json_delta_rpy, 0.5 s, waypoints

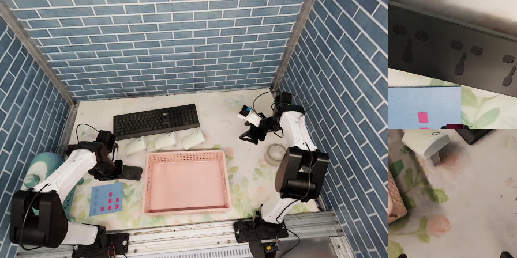R 361 -297 161, 33 58 -75, 87 -50 0, 73. L 241 259 73, 3 0 -100, 7 -100 1, 11. Camera -119 -46 904, 57 -4 -82, -9 -100 -1

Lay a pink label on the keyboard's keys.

{"right": {"position": {"x": -0.1, "y": 0.0, "z": 0.2}}, "left": {"position": {"x": 202.5, "y": -19.6, "z": 37.2}, "rotation": {"roll": 0.7, "pitch": -14.1, "yaw": -9.4}, "grip": 0.07}}
